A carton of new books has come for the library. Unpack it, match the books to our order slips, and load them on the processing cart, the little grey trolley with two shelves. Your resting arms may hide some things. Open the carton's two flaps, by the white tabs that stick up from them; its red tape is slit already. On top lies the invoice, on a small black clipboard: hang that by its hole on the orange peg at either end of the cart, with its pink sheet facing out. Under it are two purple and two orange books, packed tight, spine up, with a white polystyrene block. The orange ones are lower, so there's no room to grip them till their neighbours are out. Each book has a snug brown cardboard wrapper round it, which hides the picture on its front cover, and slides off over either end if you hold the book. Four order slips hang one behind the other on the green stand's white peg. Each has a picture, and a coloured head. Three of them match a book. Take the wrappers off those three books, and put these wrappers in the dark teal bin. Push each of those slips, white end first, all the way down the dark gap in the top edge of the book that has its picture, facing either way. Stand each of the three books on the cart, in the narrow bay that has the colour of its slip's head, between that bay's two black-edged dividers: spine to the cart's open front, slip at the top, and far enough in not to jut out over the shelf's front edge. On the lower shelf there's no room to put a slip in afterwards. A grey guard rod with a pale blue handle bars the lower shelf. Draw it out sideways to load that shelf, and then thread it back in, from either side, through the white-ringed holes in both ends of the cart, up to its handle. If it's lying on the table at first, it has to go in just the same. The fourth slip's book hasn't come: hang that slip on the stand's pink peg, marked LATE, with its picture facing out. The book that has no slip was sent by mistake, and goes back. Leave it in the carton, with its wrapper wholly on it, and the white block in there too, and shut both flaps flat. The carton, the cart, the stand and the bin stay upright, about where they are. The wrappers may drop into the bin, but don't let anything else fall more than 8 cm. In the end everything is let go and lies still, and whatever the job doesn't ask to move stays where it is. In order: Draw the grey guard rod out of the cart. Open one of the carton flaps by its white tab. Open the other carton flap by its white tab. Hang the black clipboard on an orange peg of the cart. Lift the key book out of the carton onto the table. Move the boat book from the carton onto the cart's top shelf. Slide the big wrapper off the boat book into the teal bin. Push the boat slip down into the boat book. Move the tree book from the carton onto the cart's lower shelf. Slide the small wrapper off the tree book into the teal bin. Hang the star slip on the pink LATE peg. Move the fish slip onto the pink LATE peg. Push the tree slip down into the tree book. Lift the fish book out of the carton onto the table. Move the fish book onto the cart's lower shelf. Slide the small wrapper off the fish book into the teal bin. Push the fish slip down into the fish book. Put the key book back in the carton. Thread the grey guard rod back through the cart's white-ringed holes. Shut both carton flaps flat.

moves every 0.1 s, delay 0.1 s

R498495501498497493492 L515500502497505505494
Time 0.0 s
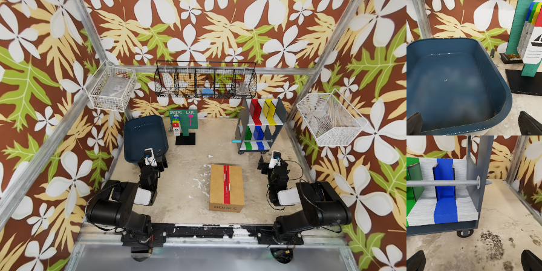C550 R592693371519523595598491482093 L433688372486516598599496515093

R496490503495494485492 L531500504494511511494
R496490503496494486500 L529499505495511511500
R495482506497493483492 L531492507497512512493
R495481507496492480492 L534491507497513513493
R495483506496493482500 L530491506498511512500
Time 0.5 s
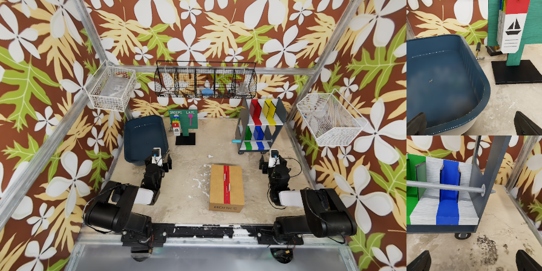C550 R591689372518523596597477488080 L443689372496522598600506503084

R495478507497492481492 L535489507499513513494
R494479507496492479492 L536491508499513514494
R495483506496493482495 L531491507500512512500
R495479507497493481492 L534490507500513512493
R495479506497492480492 L536493507499514514493
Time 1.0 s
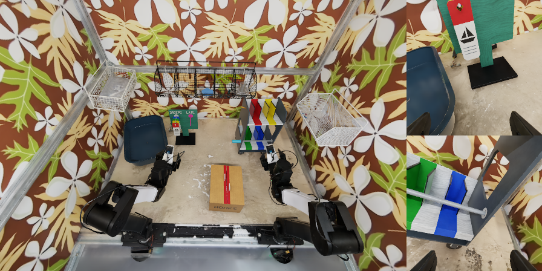C550 R590682374515522597590457496071 L456687374508523597597519487077

R495481506498493483495 L532494506499512512500
R495477506499492482491 L537494507500515512493
R495476506499492480492 L538497506499515514494
R496478505499494483500 L533497506500513512500
R495474506500493481492 L537494506501515512493
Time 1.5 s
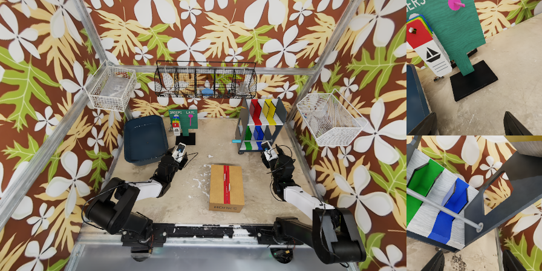C550 R588675376511522597577437506056 L470685377522526594589533470065

R495474506500493480492 L538495506501516513493
R495477505500493483495 L533495505501514511500
R495474505500493482494 L538494505502516511494
R494472505500492480494 L540495505502517512494
R496475504501494483500 L534496505502514511500
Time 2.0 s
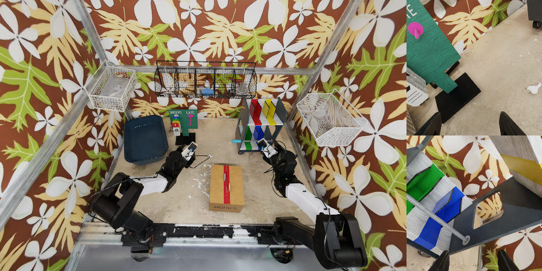C550 R587668378507521598561422512045 L483683379534529589578545455055

R496473504501493481495 L538495505502516511493
R495473504501493480495 L540495505503517512493
R496475504501494483500 L535496504503514510500
R496471504502494482500 L538496503503516511494
R495471504502493480500 L539497503504517512494
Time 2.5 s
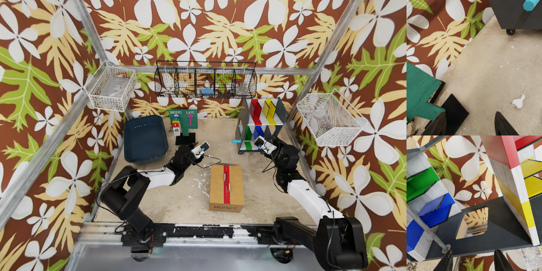C550 R585661380504519598542411516040 L497682381547532582562555444046

R496474503502494483500 L534496504503515509500
R495472503502494481500 L537496504504517510500
R495472503502493479500 L540497503504518511500
R496474503502494483500 L535497503504515509500
R496471504503494483500 L538497501505517509500
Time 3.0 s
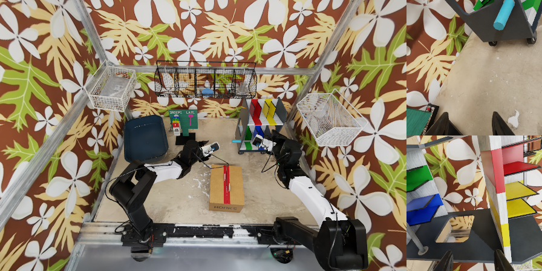C550 R584653382501518598519403517040 L510681384557535574544564436042

R496470504503494482500 L540498501505518510500
R497474503502496485500 L534498502504515508500
R498482502502497490500 L536497502505516508500
R499492500500498495500 L533498501505516507500
R499497500499499497500 L534498502505515507500
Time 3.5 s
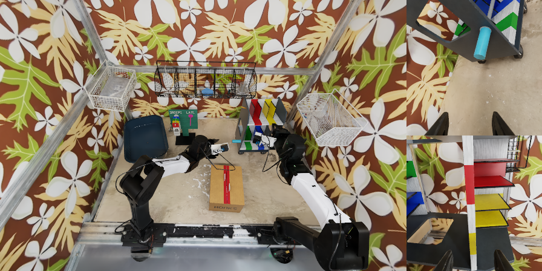C550 R582645383498514599502401514040 L523680385566537565525571434042

R499495500 L525499500503512505500
R500494500 L521499498503510505500
R500494500 L519498499503509504500
R500493500 L520498501503509503500
R500494500 L519498500502508503500
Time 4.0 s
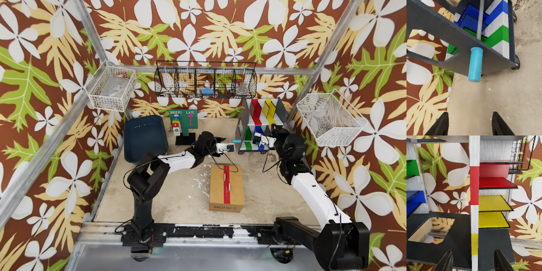C550 R582645383498516599500401516040 L531679387571539559513575435042

R500496500 L517499500502507502500
L515498499502507502500
L515499499502507502500
L515498500502507502500
L513498499501506501500
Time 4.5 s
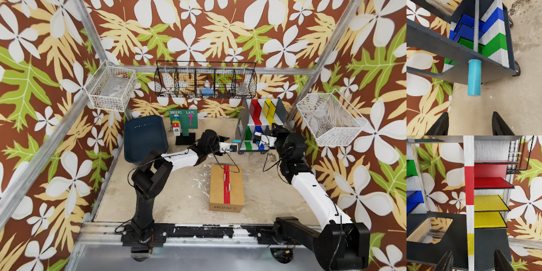C550 R582644384498515599500401515040 L535679387574539555507577436042

L510499498501504501500
L508499498500503501500
L507499498
L506499499
L506499499
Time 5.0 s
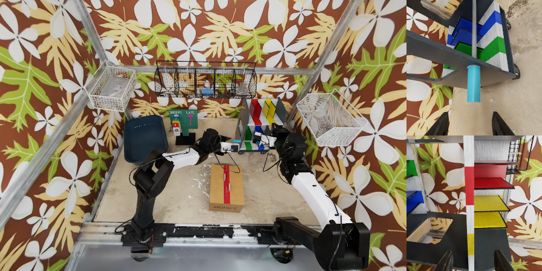C550 R582644384498515599500401515040 L537679387575540553504577437042

L505500499
L504500499
hold
hold
hold
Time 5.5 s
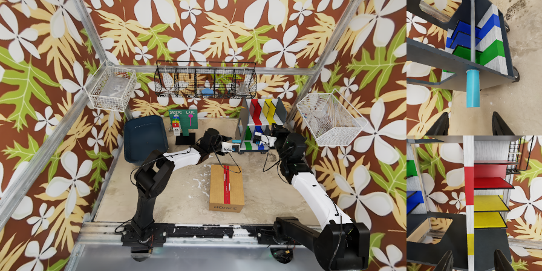C550 R582644384498515599500401515040 L538679387575540552503577437042

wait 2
R500500504 L507504504
R500501508499500500500 L515509509
R500503512 L519511511
R500506515 L518512510
R500510515497500500500 L514508510
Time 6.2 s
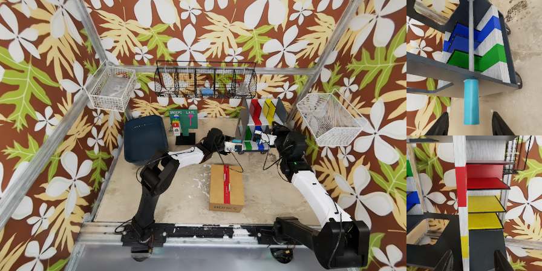C550 R582643385498515599500401515039 L543682389576540551502577436042

R500507513 L511504511
R500504511 L507503510
R499504510499500500500 L502503507
R499505511 L499503504
R499505511498500500500 L497502503
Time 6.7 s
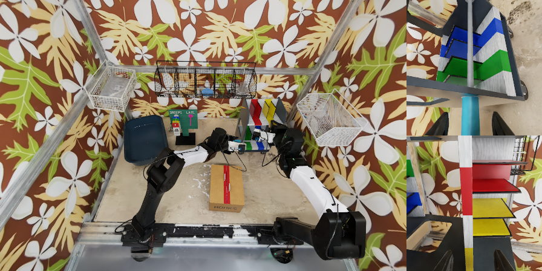C550 R582645389498517598500402517039 L548683392577539550502578437042

R499505511 L497501503
R500505511 L498501502
R500507511 L499501501
R500508509
R499507506
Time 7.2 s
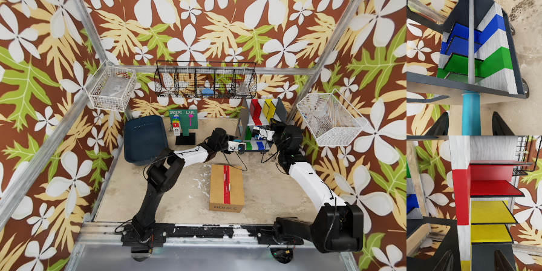C550 R582645392498519598500402519039 L547684392576540552503578437042

R499504504
R499503504
R499503504
R499503504
R499504503
R500502502
hold
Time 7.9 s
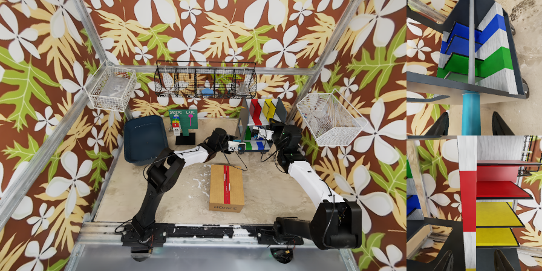C550 R582646393498519598500402519039 L547684392575540552503577437042

hold
R500501500499500500460
R500502500499500500460
R500501500499500500483
R500498500500500500493
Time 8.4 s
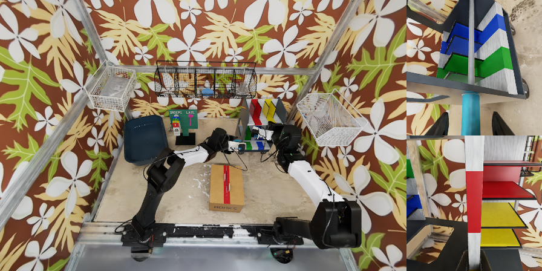C550 R582647393498520598500402520008 L547684392575540552503577437042

R500498500500500500493
R500498500500500500493
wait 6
L499501500500501500460
L500500500500501500460
L500500500500501500480
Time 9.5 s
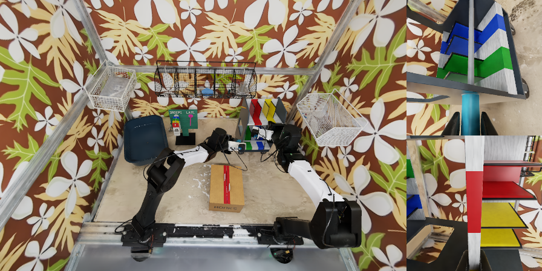C550 R582647394498521598499402521008 L547684392575540552503577437020

L499500500500501500484
L500500500500501500484
L500500500500501500484
L496500499
L492500499
L489500498
L486500497
L482500497
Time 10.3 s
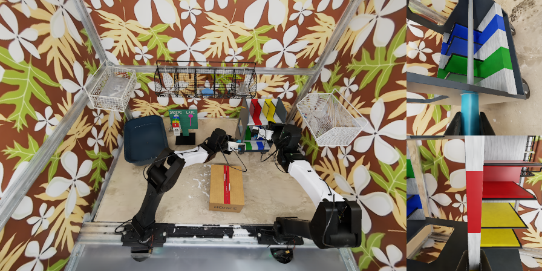C550 R582647394498521598499402521008 L547684392576538552503579438017

L479500497497501501490
R501498500 L475499497496500501490
R501498500 L474500497497500502490
R501498500 L471500497497500502490
L472500497497500502490
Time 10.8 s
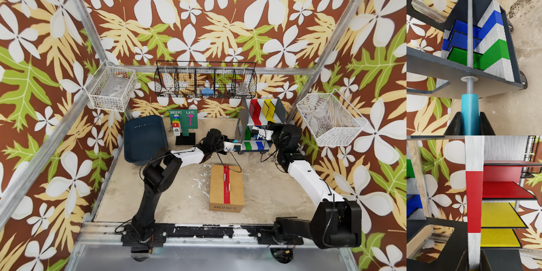C550 R582647394497521598499402521008 L542684392577537551503578438017

L475499498498499502490
L481499498498499502490
L483499498499499503490
L484499498499499503490
L482499498499498503490
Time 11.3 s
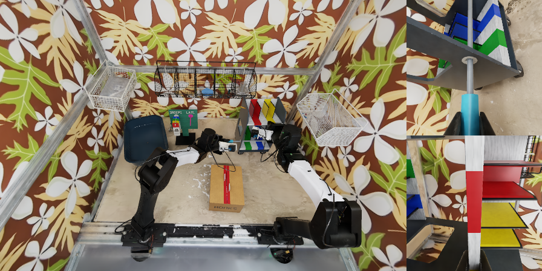C550 R582647394497521598499402521008 L536684392578538550503578437017

L482499498498498503490
L481499498498498503490
L482499499498498503490
L485499499498498503490
L488499499499498503490
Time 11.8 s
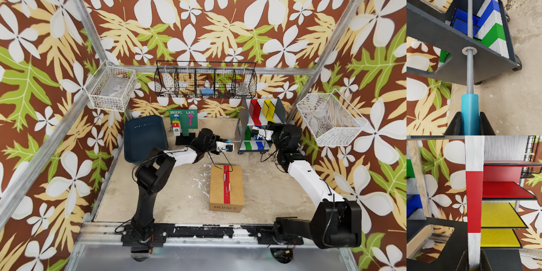C550 R582647394497521598499402521008 L533684392578538551503578437017

L489499499499498503490
L489499499499498503490
L489499499499498503490
L490499499499498503490
L491499499499498502490
L495500499
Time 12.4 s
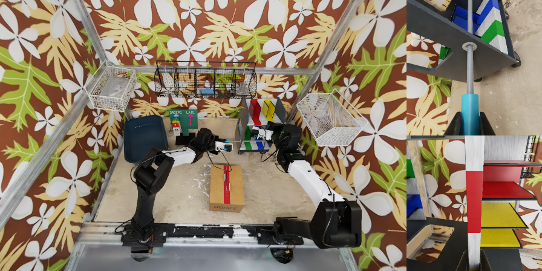C550 R582647394497521598499402521008 L531684391577539551502577437017

L498500500
hold
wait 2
L487500500
L475500499500501500490
L464501499
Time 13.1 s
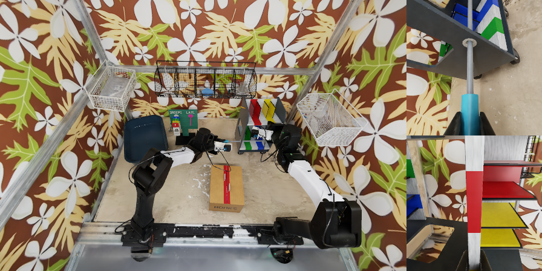C550 R582647394497521598499402521008 L528684391576540551502577437017

L461502499
L462502499
L463501499
L463501500
L463500500501502500490
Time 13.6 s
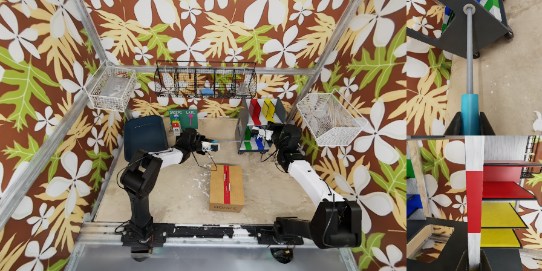C550 R582647394497521598499402521008 L513684391575541551503576435017

L464500500
L468499500
L474499500
L480498500502501500490
L484497500
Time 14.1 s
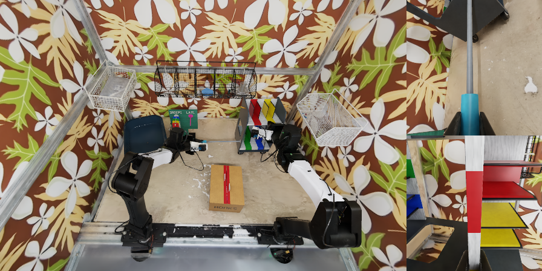C550 R582647394497521598499402521008 L498686391575542551503575434017

L488495499503501500490
L492488501505502498490
L495481503507503497490
L496479504508503496490
L497479503507504496490
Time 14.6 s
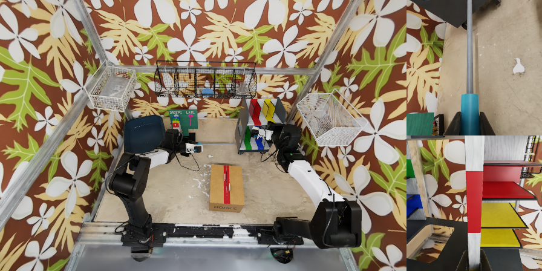C550 R582647394497521598499402521008 L491690390572547551501573431017

L497480503507504496490
L500480503507504495490
L503480502507504495490
L505480502507504495490
L506479503507504495490
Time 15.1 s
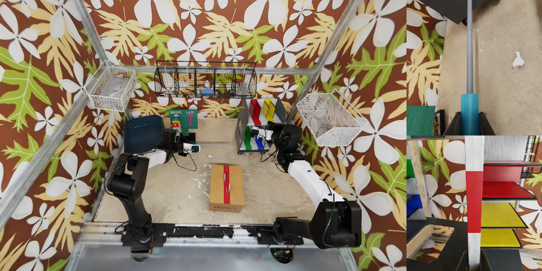C550 R582647394497521598499402521008 L488690390572547551501573431017

L506479503508503496490
L506479504508503496490
L505480504507503496490
L504484504506502497490
L502490504504501498490
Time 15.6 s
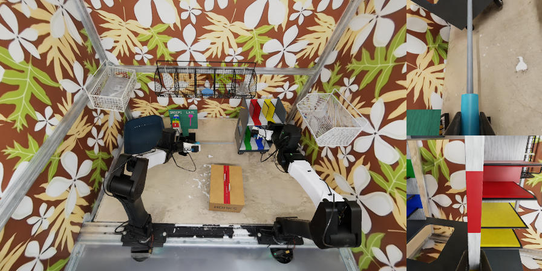C550 R582647394497521598499402521008 L489687390574543551501575434017

L501493504503500499490
L500496503
L500497503
L499499502
L499499502
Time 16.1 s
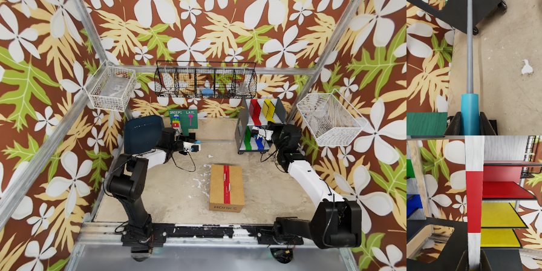C550 R582647394497521598499402521008 L490685391576541551502577436017

L500499502
hold
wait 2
L500510494491500500490
L500518489482501500490
L500525484475501500490
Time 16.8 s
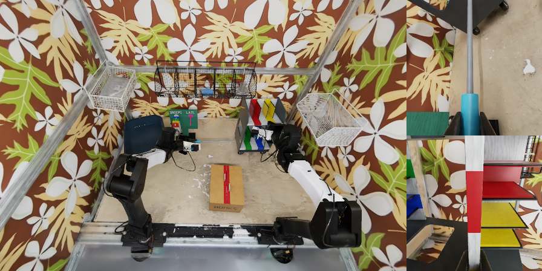C550 R582647394497521598499402521008 L490684391575541551502576435017

L501530481470501499490
L501536479467501500490
L501541477465501500490
L501544477465501500490
L501545475464501500490
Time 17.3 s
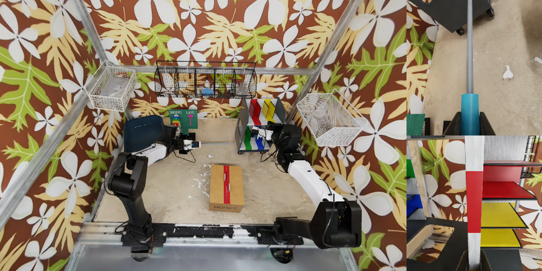C550 R582647394497521598499402521008 L490688388576552539502557418017

L503543476464500500490
L505540477465500500490
L507538479465500500490
L509538479466500499490
L510540480469500499490
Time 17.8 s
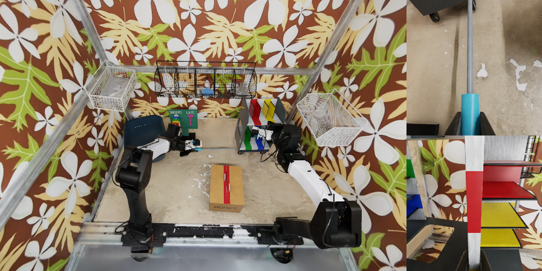C550 R582647394497521598499402521008 L491697386575562522504529404017

L509541480472500499490
L509537481477501499490
L508532483483502499490
L507528484487502499490
L506525485490502499490
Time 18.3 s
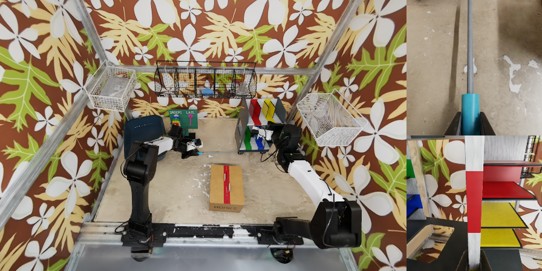C550 R582647394497521598499402521008 L493707385575565511506509401017

L506525486491502499490
L506524486492503499490
L505525485492503499490
L505526484491503499490
L505526484492503499490
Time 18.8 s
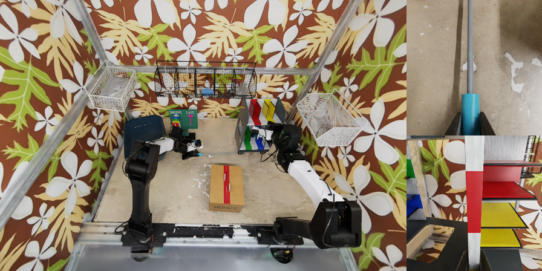C550 R582647394497521598499402521008 L493709385575565510506508401017

L504524483492503499490
L504522483492503500490
L504521482491503500490
L504521481491502500490
L504521481491502500490
L504521481491503500490
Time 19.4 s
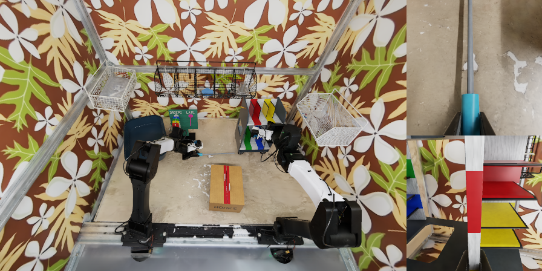C550 R582647394497521598499402521008 L493710386575565510506508401017

L503519483491502500490
L501513487493501500490
L499505492496501500490
L499503495
L498503496
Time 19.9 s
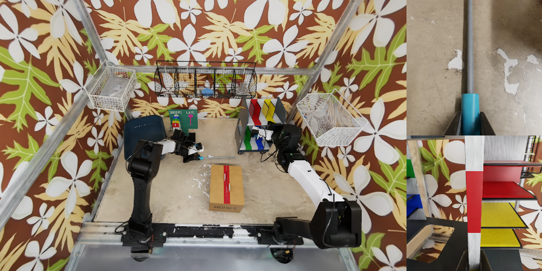C550 R582647394497521598499402521008 L494715382576565505504503400017

L498503497
L498503498
L498503498
L499503499
L499503499
L498503499
L499502499
L499502499
L499502499
L499502499
L499502499
L499502499
L499502499499499501526
L499502499499499501526
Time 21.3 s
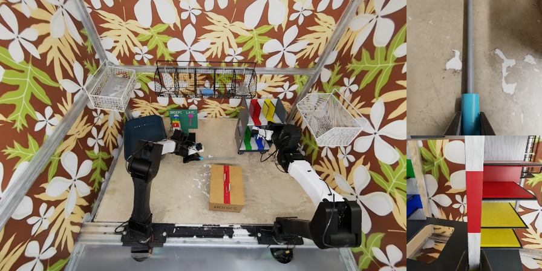C550 R582647394498521598499402521008 L494715382576565504503502400018

L499502500500499500522
L500500504
L500500505
L500500504
L500499504
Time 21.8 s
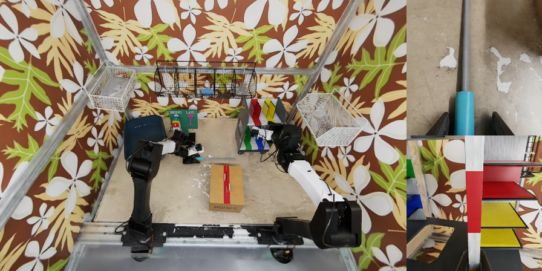C550 R582647394498521598499402521008 L494715380576565502503499400041

L499491502501499501500
L498483500499499501500
L497470498498499502500
L497458497498499502500
L500443484495501507500
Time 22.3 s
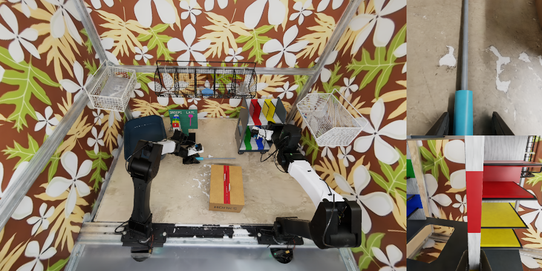C550 R582647394498521598499402521008 L494715380575566502504498400041

L504430474493502509500
L510423467493504512500
L511425461491504515500
L512435461491504518500
L511444461491503520500
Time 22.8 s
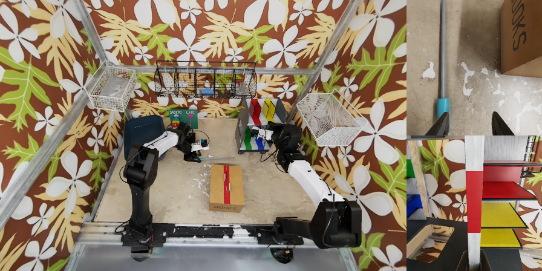C550 R582647394498521598499402521008 L497696370562578491502487401041

L514452463494503521500
L516456465497503521500
L520464468501502520500
L522473469503502520500
L515484477502500516500
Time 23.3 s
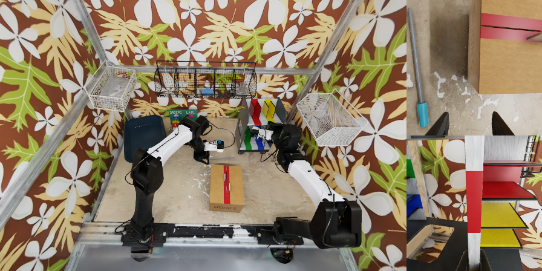C550 R582647394498521598499402521008 L506682358541590485498485401041

L516487479504499513500
L518486478506499510500
L521483479509500507500
L519483485508500503500
L516483487507500501500
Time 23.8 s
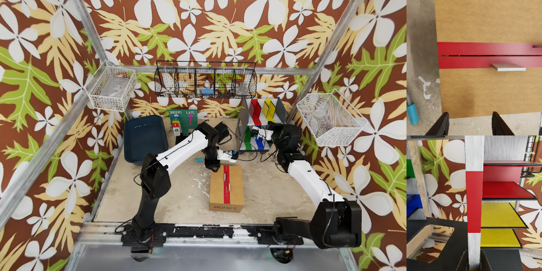C550 R582647394498521598499402521008 L515679347522597489496490401041

L512483491506499500500
L512482492506498498500
L512482491506499497500
L513482491505500497500
L511481493505500496500
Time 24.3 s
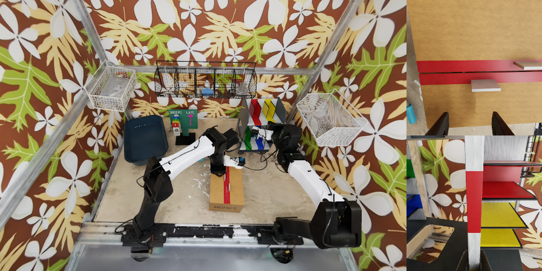C550 R582647394498521598499402521008 L520679340516599494495495400041

L510480496505500495500
L509480496504500495500
L510479496504500495500
L510479495504500495500
L508480497504500495500
